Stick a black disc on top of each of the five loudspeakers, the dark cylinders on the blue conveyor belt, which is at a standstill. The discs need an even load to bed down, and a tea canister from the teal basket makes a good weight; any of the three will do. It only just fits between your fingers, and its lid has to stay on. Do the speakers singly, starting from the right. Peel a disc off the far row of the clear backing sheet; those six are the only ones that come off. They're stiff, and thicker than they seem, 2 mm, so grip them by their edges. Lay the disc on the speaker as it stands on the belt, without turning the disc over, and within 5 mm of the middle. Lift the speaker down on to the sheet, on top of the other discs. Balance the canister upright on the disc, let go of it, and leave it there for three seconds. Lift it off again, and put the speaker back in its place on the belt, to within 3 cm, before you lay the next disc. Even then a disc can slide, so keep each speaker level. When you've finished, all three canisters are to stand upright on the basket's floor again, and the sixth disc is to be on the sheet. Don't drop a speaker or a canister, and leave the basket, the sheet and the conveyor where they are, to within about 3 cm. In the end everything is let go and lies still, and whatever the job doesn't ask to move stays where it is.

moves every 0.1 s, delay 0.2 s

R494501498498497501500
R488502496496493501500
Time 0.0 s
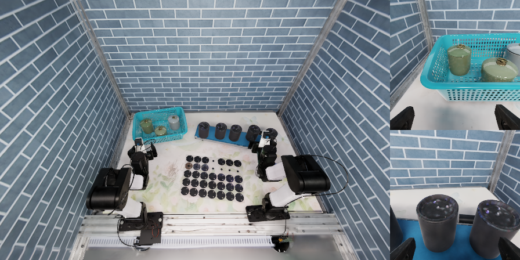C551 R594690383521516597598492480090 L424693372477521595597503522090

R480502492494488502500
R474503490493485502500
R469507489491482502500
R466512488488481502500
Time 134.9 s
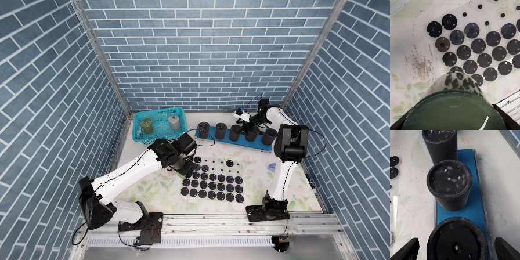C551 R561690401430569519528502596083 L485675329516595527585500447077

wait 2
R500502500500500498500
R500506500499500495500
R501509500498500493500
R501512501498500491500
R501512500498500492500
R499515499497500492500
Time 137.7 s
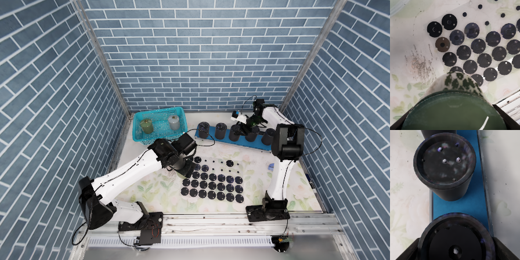C551 R562696401442580516529502596069 L485675329516595527585500447077

R500500500500500500489
R500500500500500500489
R500492500
R500484500
R498468494500501500490
R495453489
R490455477502503501490
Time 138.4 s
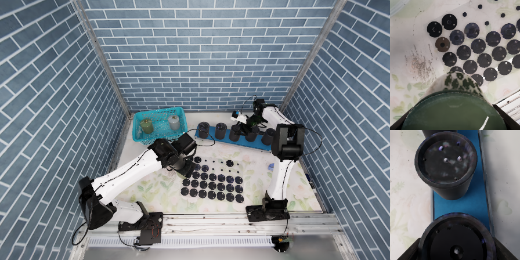C551 R562694401443581514529503596069 L485675329516595527585500447077

R487457465504504502490
R485461457506506502490
R489468471506505502490
R488475478507505502490
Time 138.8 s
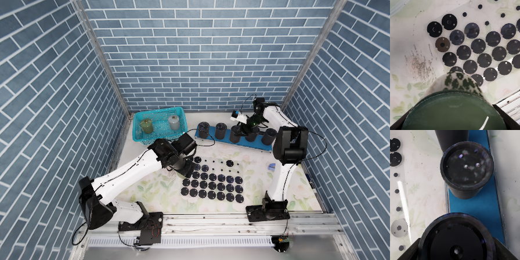C551 R559688389444582512532507595069 L485675329516595527585500447077

R486481479508506502490
R483484469506507502490
R485480477507505503490
R484477483509506503490
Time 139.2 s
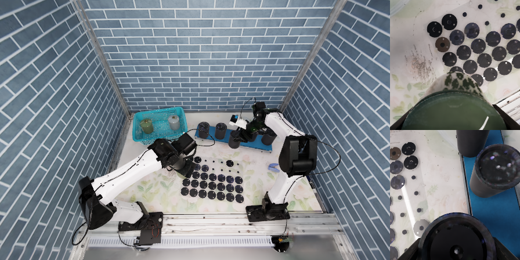C551 R555687378446583514536508593069 L485675329516595527585500447077

R482481483509506503490
R478486474508507502490
R482484481507505503490
R482483485508507503490
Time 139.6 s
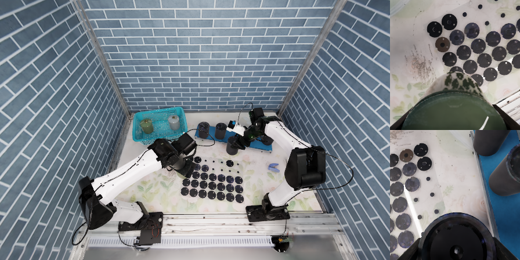C551 R549686367447583516540507592069 L485675329516595527585500447077

R480484486509508503490
R476488478508508503490
R480486484508506504490
R481485488508508504490
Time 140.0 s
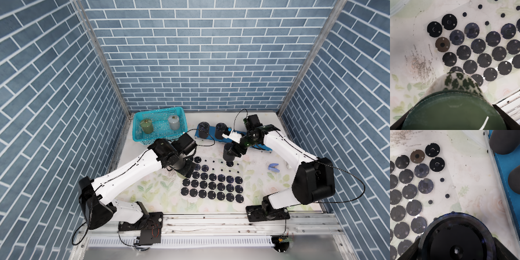C551 R543687357449584518543506590069 L485675329516595527585500447077

R479486488509509504490
R475487481509509504490
R479485487508508505490
R480485491508510506490
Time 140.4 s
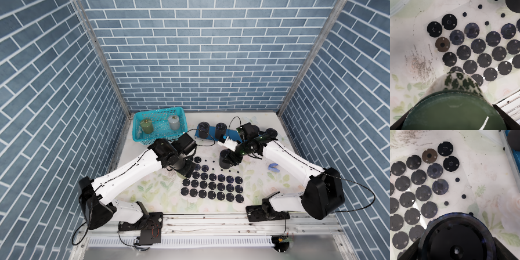C551 R537688347451585520546505589069 L485675329516595527585500447077

R478488491508510506490
R477490488508510506490
R478492490508509507490
R482492498509510507490
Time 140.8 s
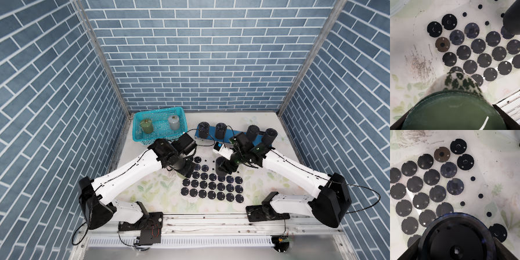C551 R531690337454586522549504587069 L485675329516595527585500447077

R486490505509509508490
R487490509509507508490
R487489511509506509490
R486490510509505509490
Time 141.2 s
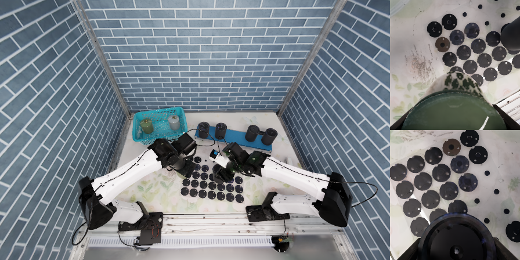C551 R529694332457587525553503585069 L485675329516595527585500447077

R486489509509503509490
R487488511509503509490
R487487512508502509490
R488488513508502509490
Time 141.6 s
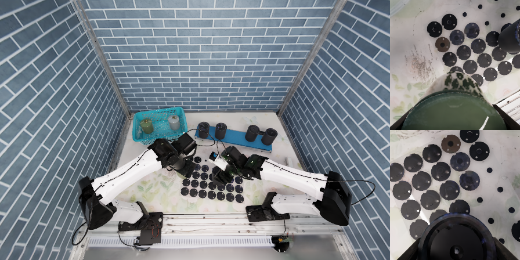C551 R528697331457587526555502584069 L485675329516595527585500447077

R488489512508502509490
R488488512508502509490
R488486512508501508490
R487482512508501508490
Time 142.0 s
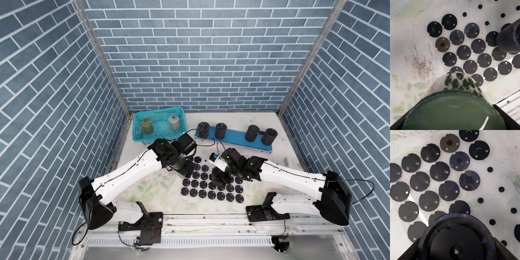C551 R528699331457586527556502583069 L485675329516595527585500447077

R487482512508501508490
R488482512507501508490
R488482512507501508490
R489484511507501508490
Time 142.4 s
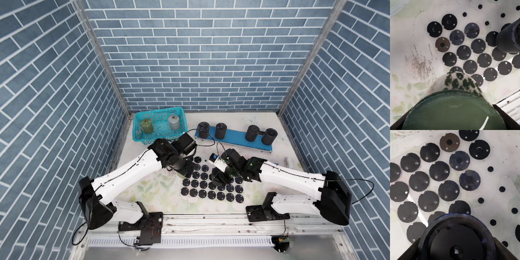C551 R528699331457586528556501583069 L485675329516595527585500447077

R492485509506501506490
R494488507504501505490
R497493504502500503490
R498497502
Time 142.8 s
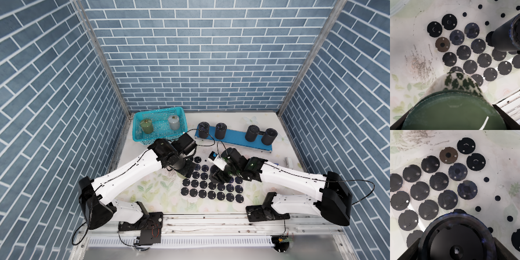C551 R526696334452582533557500582069 L485675329516595527585500447077

hold
hold
hold
hold
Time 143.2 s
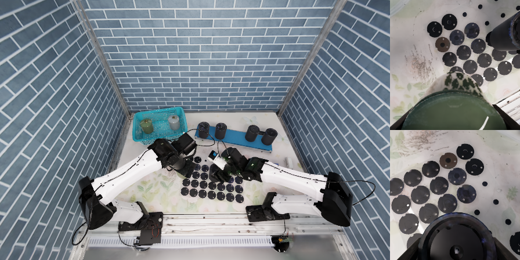C551 R525695334451581533557500582069 L485675329516595527585500447077

R500504500
R500509500
R500510500
R502514498
R503516498
R503518498
R502516498
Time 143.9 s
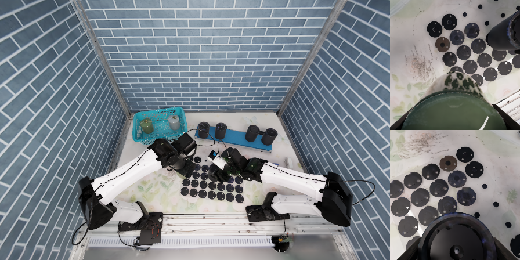C551 R524696335450580534557500582069 L485675329516595527585500447077

R502517498
R502518498
R503517498498500497490
R503515498498500497490
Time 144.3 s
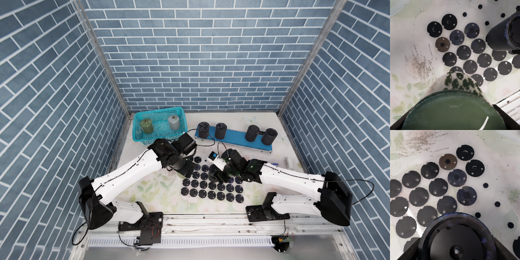C551 R524698335450579535557500582069 L485675329516595527585500447077

R503512498
R503511498
R503511497
R504512497498500497490
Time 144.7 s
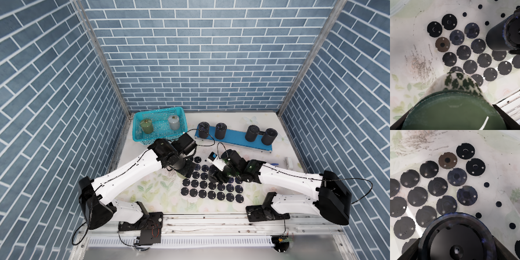C551 R524699335450579535557500582069 L485675329516595527585500447077

R504511497
R503507498
R501502499
hold
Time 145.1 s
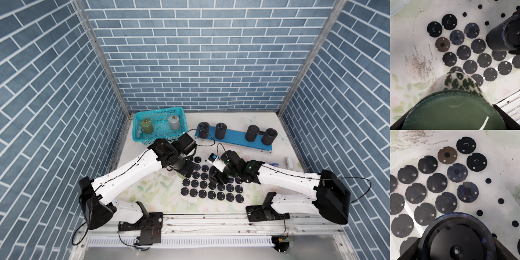C551 R525702334452581533557500582069 L485675329516595527585500447077

hold
R500500500500500500518
R500501500500500500518
R501501499500500500513
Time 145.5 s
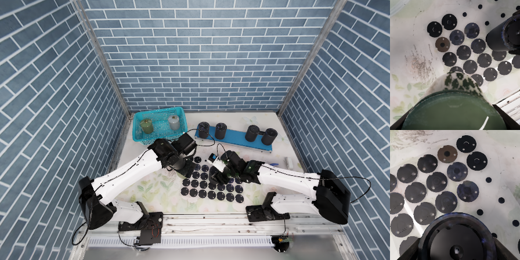C551 R525702334451581533557500582073 L485675329516595527585500447077

R503503498
R504504497
R504504497
R504493497
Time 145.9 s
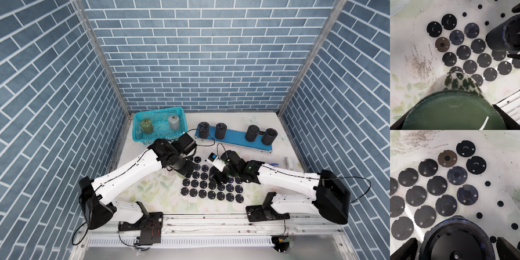C551 R524701335450579534557500582086 L485675329516595527585500447077

R504483497
R504468497
R503455499
R518461495
R533476488
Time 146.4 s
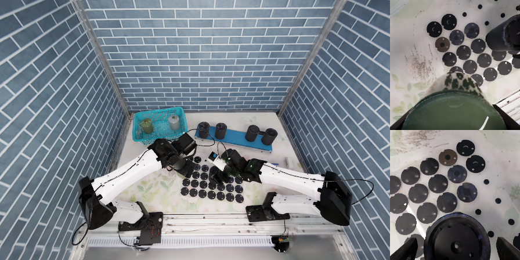C551 R525694334450580534557500582086 L485675329516595527585500447077

R536491486497499496500
R538501482497498496500
R540509480496497495500
R543511479496497496500
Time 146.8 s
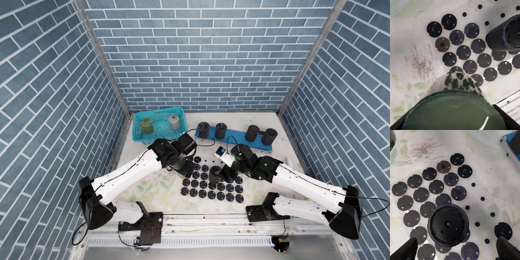C551 R533685333449578538559499581086 L485675329516595527585500447077

R544509478496496497500 L508501501
R542509477496495497500 L517501502
R532510478495494497500 L519501502
R527510477495492497500 L530499504
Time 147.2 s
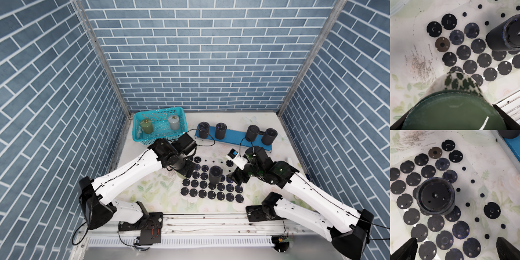C551 R548685330452578540562498578086 L486675329515595526585501447077

R524509477495491498500 L537497506
R522509479495492499500 L537496507502498498490
R517507478496492500500 L540498507502498498490
R513506478496490500500 L540498507502497499490
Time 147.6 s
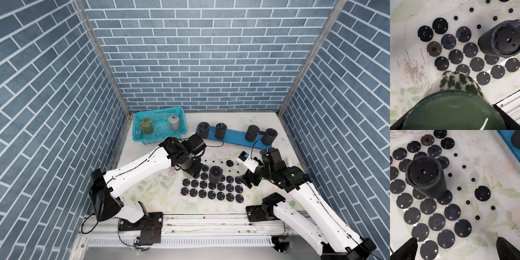C551 R559686328454579541563497577086 L496676329516596525584500446077

R512505479497491501500 L543498507502497499490
R509503481497491501500 L544499507
R505501482498490502500 L541499506
R501499483498490503500 L537499505
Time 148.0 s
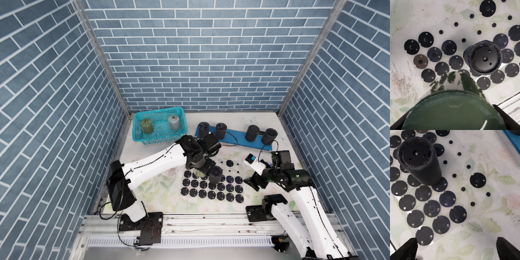C551 R566688325455580539564497577086 L510676331516595525584500446077

R498497486498492503500 L525499503
R494496489498492504500 L517504501
R492495491499493504500 L512507501
R493494493499495504500 L512509501
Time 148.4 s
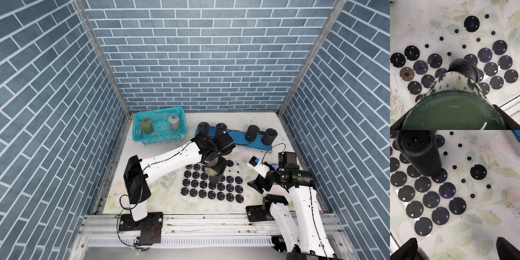C551 R568689322454581537560498580086 L521676333518595526585499447077

R493494494499496504500 L512509501
R494494495499497504500 L511507501
R495495496499498503500 L509503501
R497497498 L508503502
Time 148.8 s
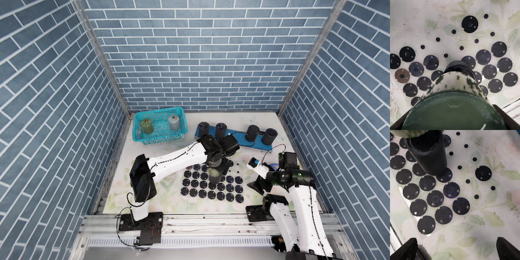C551 R567689321452580535557499582086 L524679333516595525585500448077

R498499499 L506505502
L506507502
L505510502
L504510501
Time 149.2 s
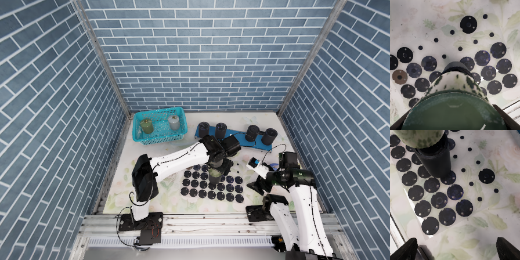C551 R566688321450580534557500582086 L525680333516595526585499448077

L502510500
L501509499
L500508499
L500508499
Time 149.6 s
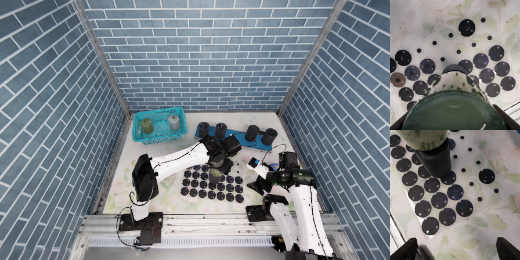C551 R566688321450580534557500582086 L526680334517595526585499448077

L500508499
L500508499
L500505500
L499502500
hold
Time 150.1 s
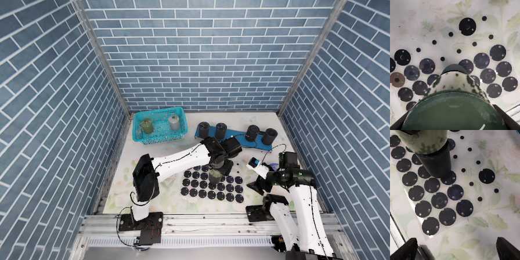C551 R566688321450580534557501582086 L526682333516595527585501448077

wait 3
L500502500
L500505500
L499507501
L500504501
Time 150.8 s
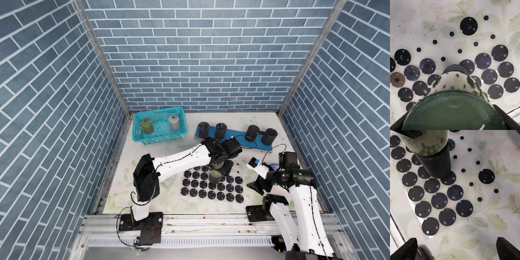C551 R566688321450580534557500582086 L526683333515595527586501448077

L501503501
L501503502
L501502501
hold
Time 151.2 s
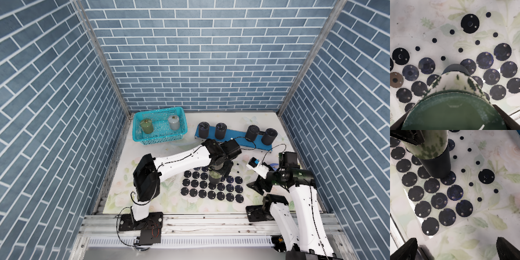C551 R566688321450580534557500582086 L526686333515595527586501448077

L498501500
L498501499
L497501499
L497501499
L497501499
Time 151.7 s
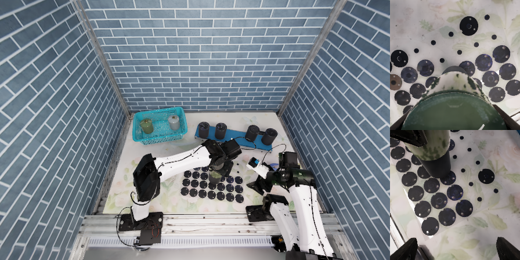C551 R566688321450580534557500582086 L526686334516595528586501448077

L498501499
L498501500
L498501499
L498501499
L498501499
L498501499
L498501499499501501514
L499501498499501501513
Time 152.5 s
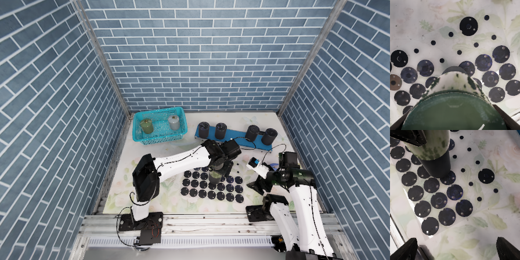C551 R566688321450580534557500582086 L526686334516595528586500448077

L499501498499501501510
hold
hold
hold
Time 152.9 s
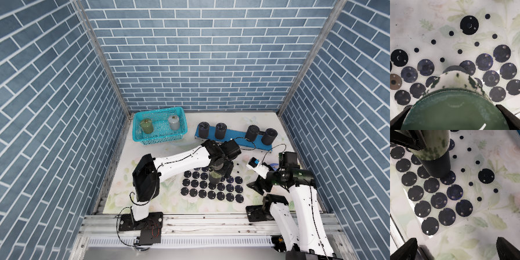C551 R566688321450580534557500582086 L526686333516595527586501448089

hold
hold
hold
L502499500
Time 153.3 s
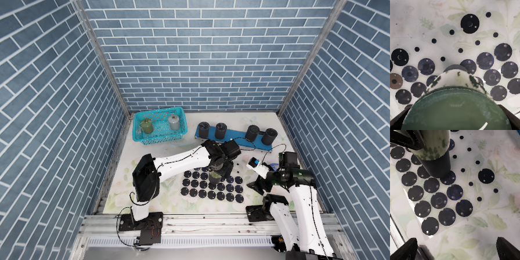C551 R566688321450580534557500582086 L526686333515595527585501448089

L502499500
L501499501
L501499501
L502499501
L502499500
L502499501
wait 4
